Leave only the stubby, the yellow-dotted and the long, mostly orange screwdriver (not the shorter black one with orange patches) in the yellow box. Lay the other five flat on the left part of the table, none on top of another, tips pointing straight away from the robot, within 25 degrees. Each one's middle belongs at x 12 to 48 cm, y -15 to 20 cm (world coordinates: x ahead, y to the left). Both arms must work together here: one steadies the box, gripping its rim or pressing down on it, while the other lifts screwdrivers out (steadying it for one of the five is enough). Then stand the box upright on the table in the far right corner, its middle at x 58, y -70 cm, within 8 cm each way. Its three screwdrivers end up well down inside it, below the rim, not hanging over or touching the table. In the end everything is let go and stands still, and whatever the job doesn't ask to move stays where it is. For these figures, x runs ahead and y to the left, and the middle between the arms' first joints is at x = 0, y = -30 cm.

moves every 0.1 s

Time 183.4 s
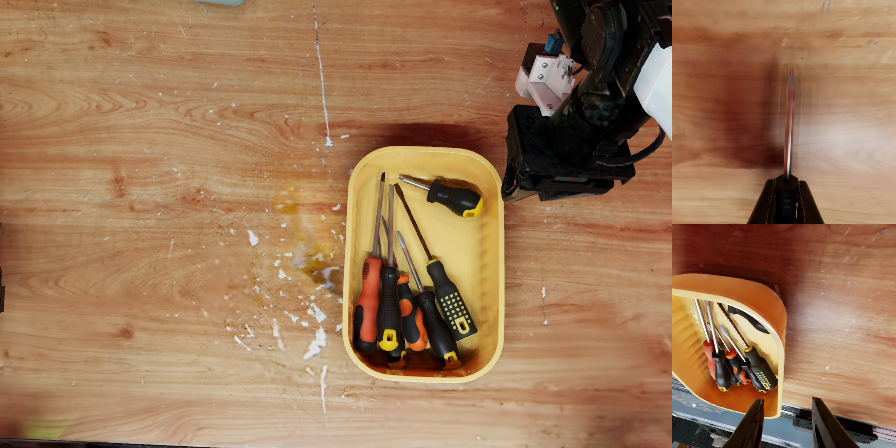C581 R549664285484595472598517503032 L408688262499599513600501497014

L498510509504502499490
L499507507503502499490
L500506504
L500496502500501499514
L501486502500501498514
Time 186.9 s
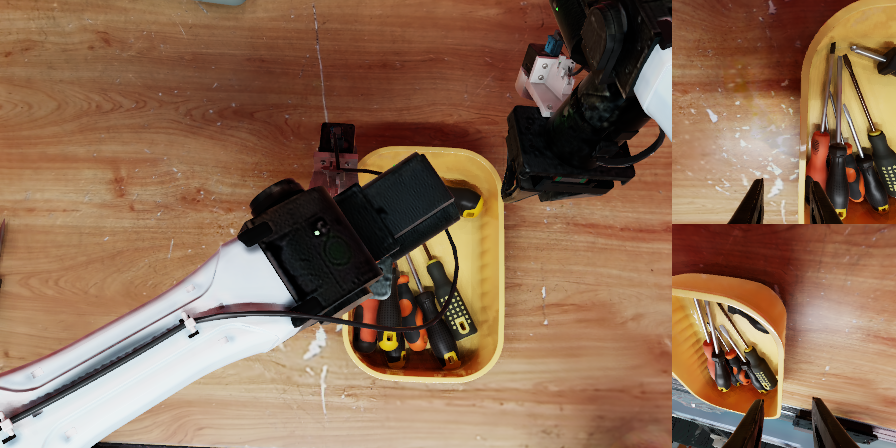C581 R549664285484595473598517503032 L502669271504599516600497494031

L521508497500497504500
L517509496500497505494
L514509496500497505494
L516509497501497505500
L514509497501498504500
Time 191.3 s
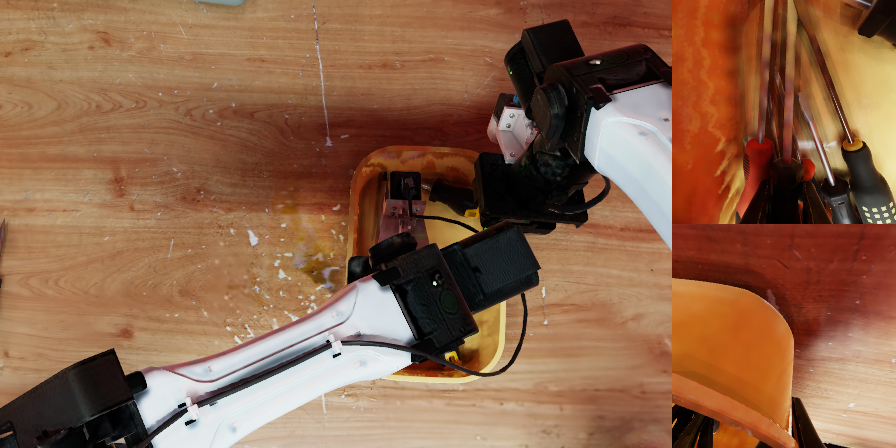C581 R545680279484595473599516499004 L518686265500599517600501497020

L498505498499501501479
L499503498499501500482
L499503498499501500482
L499503498499501500482
L498489497
L498476497
L499465498
L500456499
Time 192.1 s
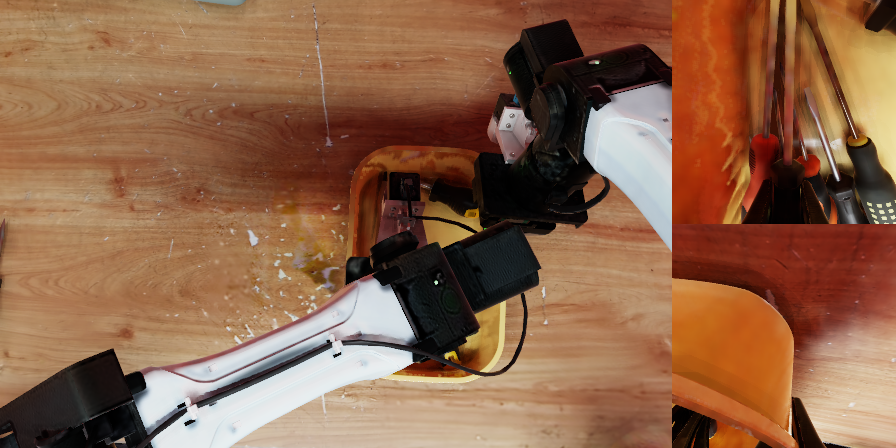C581 R545680279485595473599516499004 L517684264498599516600503496019

L502453500
L501460500
L499463499
L499464500
L501461501502500497490
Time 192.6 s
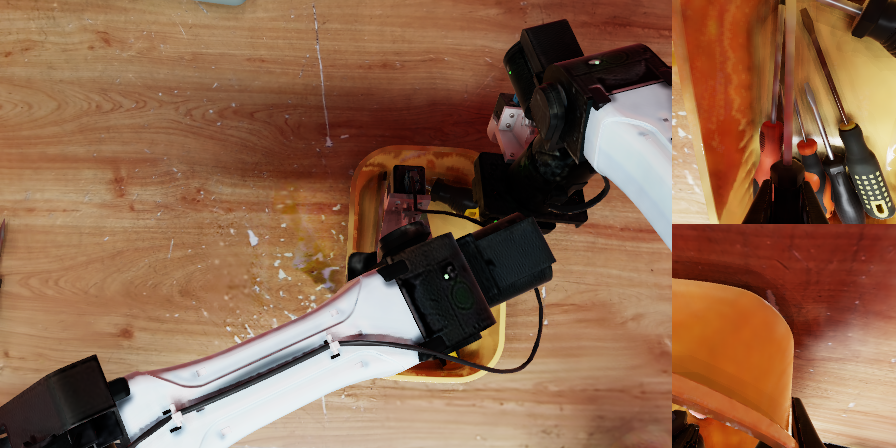C581 R545680279485595473599516499004 L517678264496599514600505496019

L503461501502500496490
L502463501502500496490
L501464501502500496490
L501464501502500496490
L502464501503500496490
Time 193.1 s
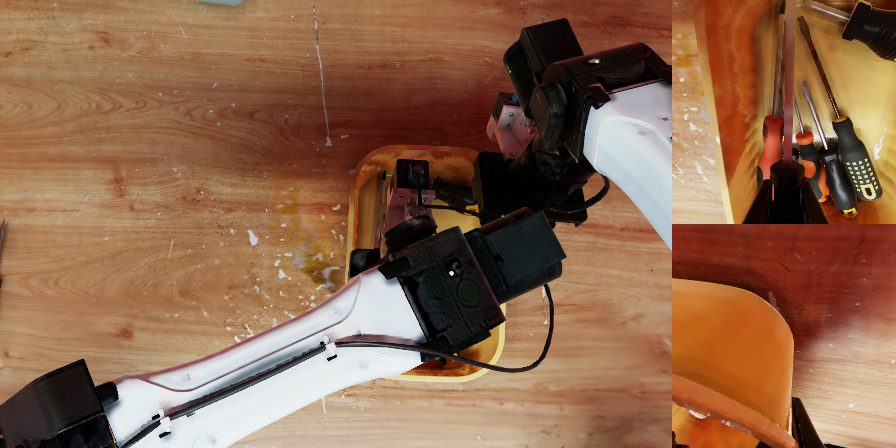C581 R545680279485595473599516499004 L517674264495599514600505496019

L502467501503500496490
L502470501503500496490
L501472502502499496490
L502473502503499495490
L502473502503500495490
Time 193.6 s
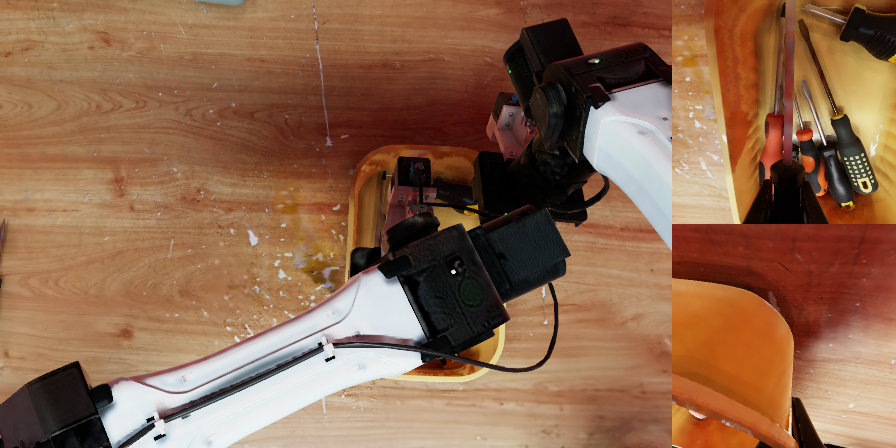C581 R545680279485595473599516499004 L517672264495599514600506496019

L502475502503500495490
L502476502503500496490
L502481502502500496490
L501490501
hold
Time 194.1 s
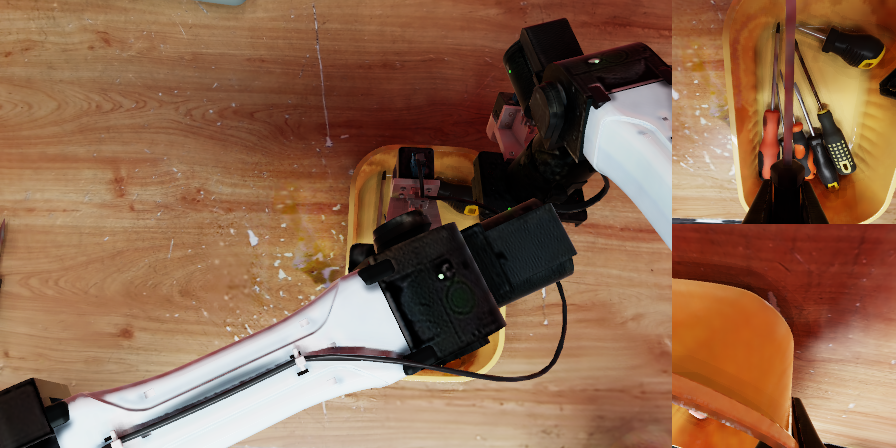C581 R545680279485595473599516499004 L517665265500599517600500496019

L499504499
L500505500
L500505500
L500504500
L500504500
L500504500
L500504500
L500504500
L500504500
L487504500501500501490
L474504499503500501490
L461501499504500501490
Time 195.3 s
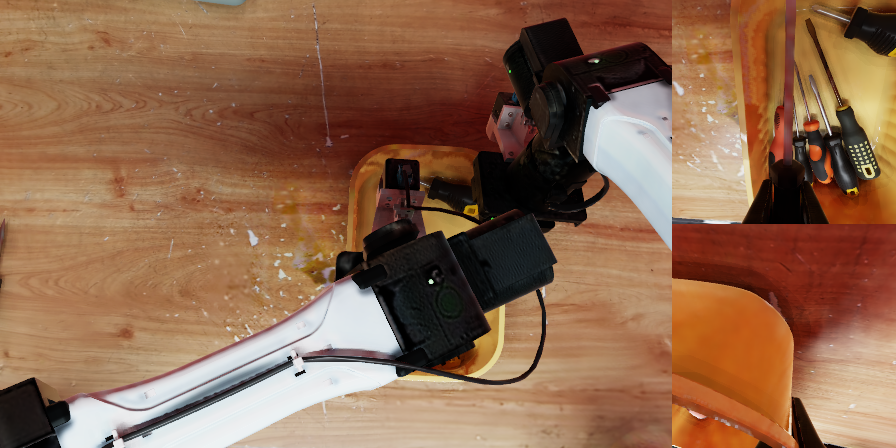C581 R544680279484595473599516499004 L514669263497599515600504495019

L458489504507499497490
L460483510509499494490
L459486510510499495490
R505500497 L452493509508497499490
R505500497 L455497508507498499490
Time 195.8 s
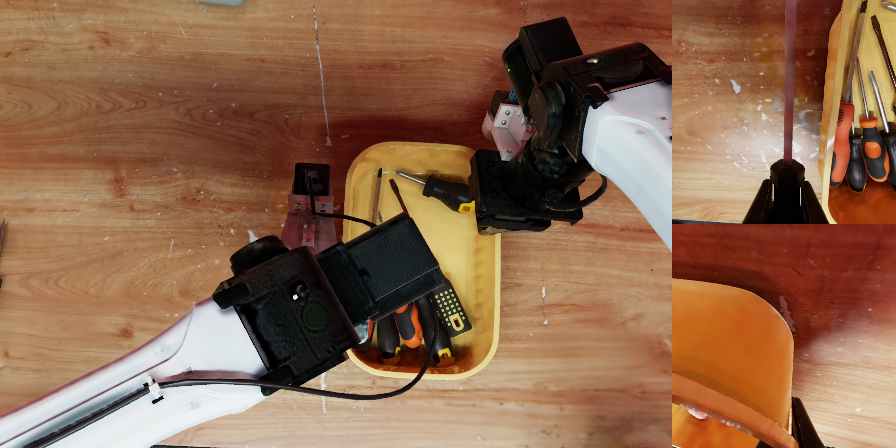C581 R543680280482595474598519499004 L493668262498598519600503496019

R505500497 L459497507506500498490
R505500497 L459497507506500498490
R504500497 L459497507506501498490
R504500498 L459498506505501498490
R503500498 L459499506505501498490
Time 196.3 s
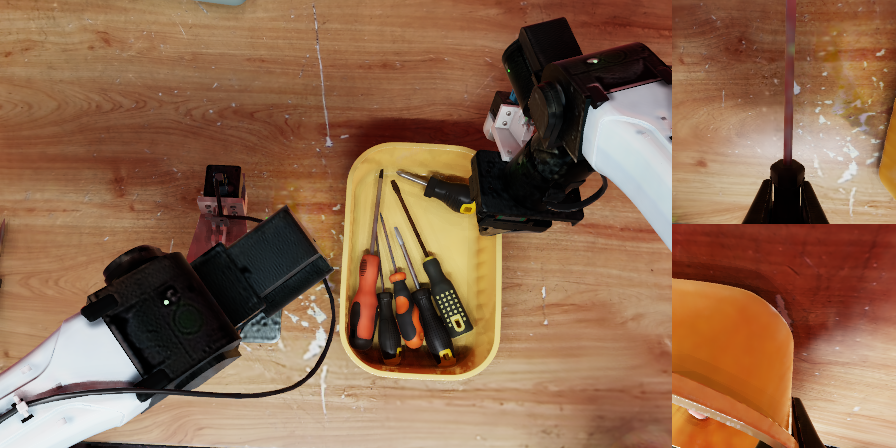C581 R544681280483595473598518499004 L475670263498598521600503497019

R503500498 L459499505505501498490
R503500498 L460500504504502498490
R503500498 L460500503504502499490
R502500498 L460501503503503498490
R502500499 L461502502503503498490
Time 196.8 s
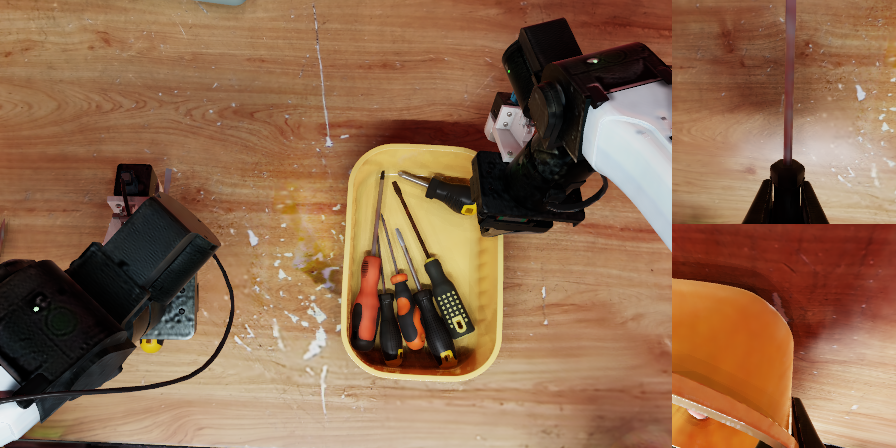C581 R544681279484595473599517499004 L456671264497597523600503499019

L461502501503503498490
L462502501503504498490
L462502501503505498490
L462502502503505498490
L463503502503506498490
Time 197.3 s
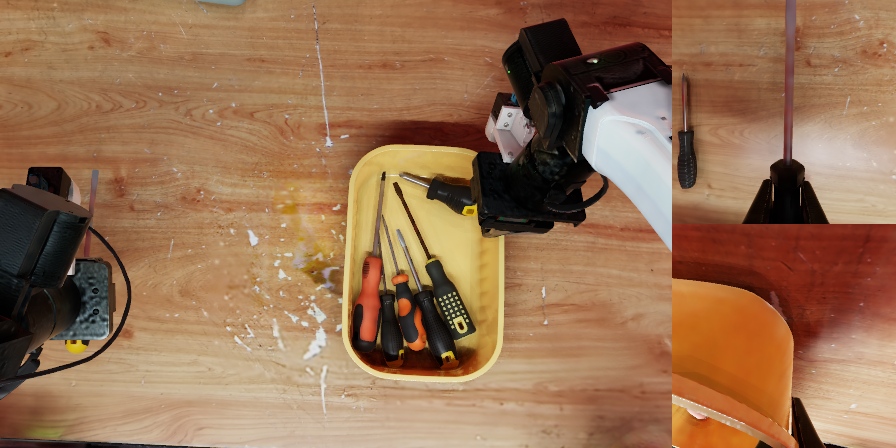C581 R544681279484595473599516499004 L437673264497597524600503501019

L463503502503506498490
L464506502503507498490
L465508503504507499490
L472517504504508499490
L479525505504508498490
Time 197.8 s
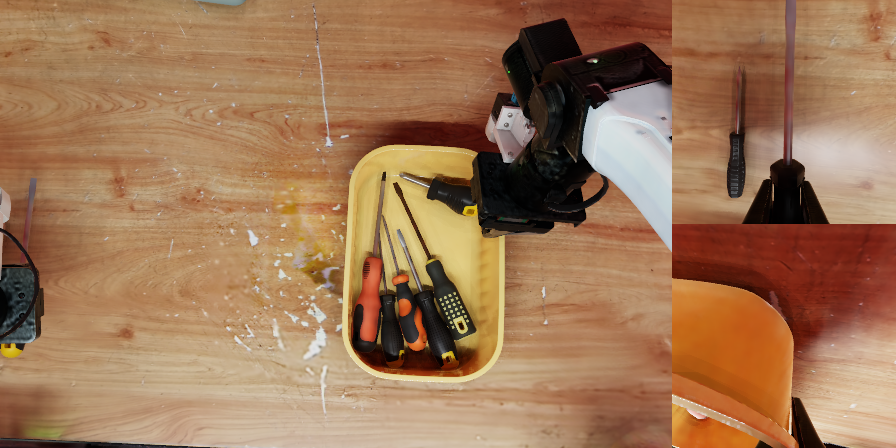C581 R544681279484595473599516499004 L421677262497597522600503502019

L490529508505507498490
L498530511505506498490
L502523514507505498490
L502516515508503499490
L501507515508501499490
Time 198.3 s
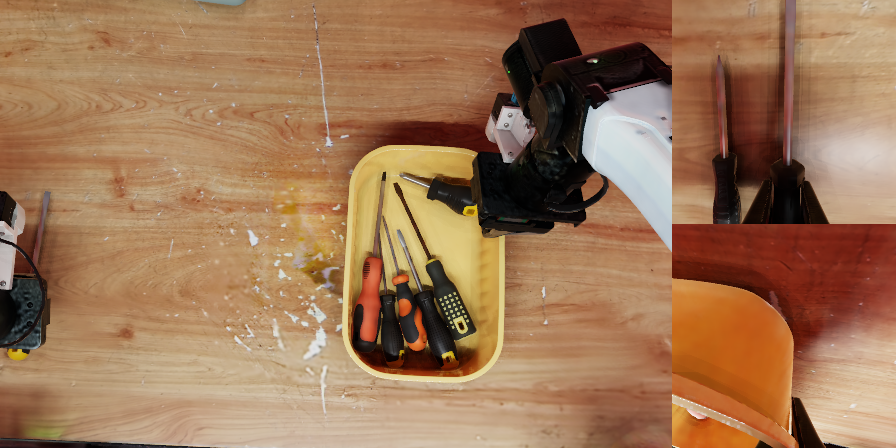C581 R544681279484595473599516499004 L419689262499597522600502496019

L501504512506500499490
L501502509504500498490
L502502506503500498490
L502491505503500498514
L502480504502500498514
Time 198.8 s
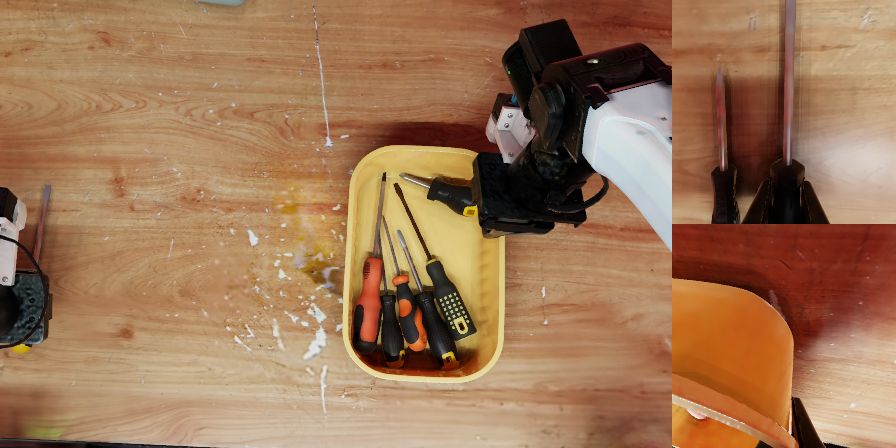C581 R544681279484595473599516499004 L419689263499597524600502496025

L506466504502500498512
L509455507503500498500
L522461505502499498500
L533473500499497498500
L541487496496495498500
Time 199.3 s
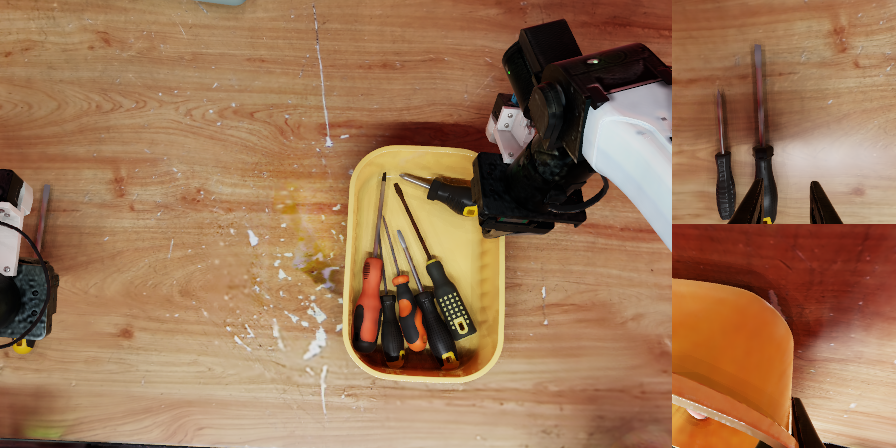C581 R544681279484595473599516499004 L427677265502596527600501490031

L540491497497491499500
L538492501498489499500
L538492504500488500500
L538491507501487500500
L539491508501487500500
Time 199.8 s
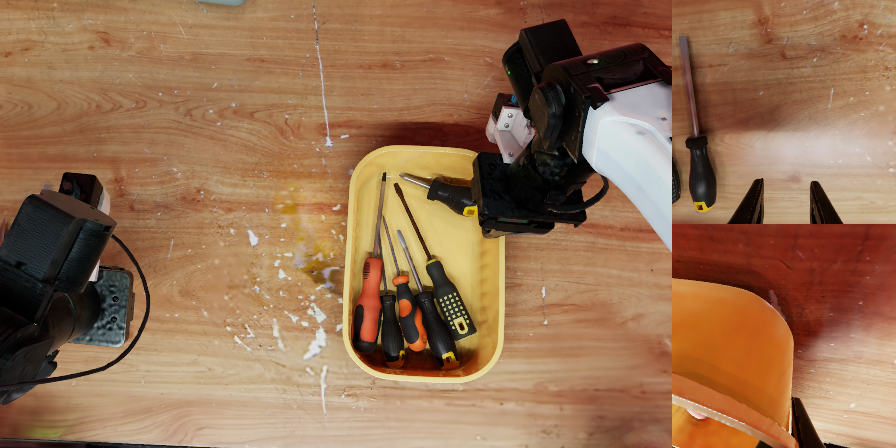C581 R544681279484595473599516499004 L443676263501598522600501491031

L539491509501487499500
L539491508502488499500
L540492507502488499500
L541492507501489499500
L541492507501489499500
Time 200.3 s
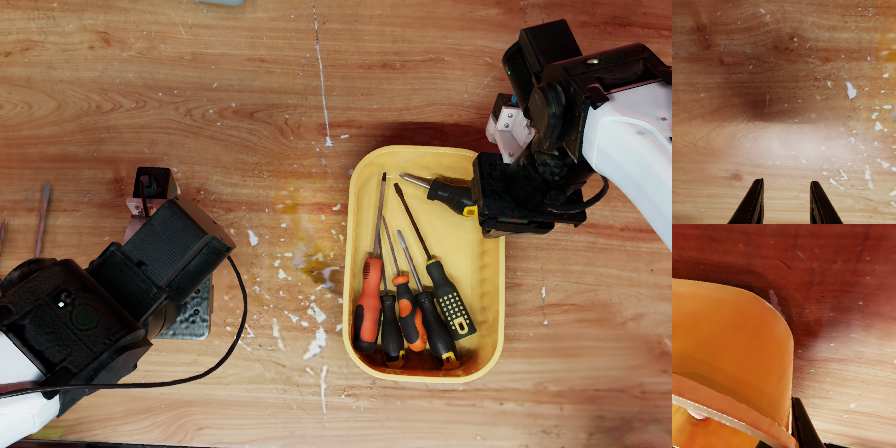C581 R544681279484595473599516499004 L463674264500598521600501497031

L541492507501490500500
L540493506501490500500
L540494505501491500500
L540494505500491500500
L540494504500491501500
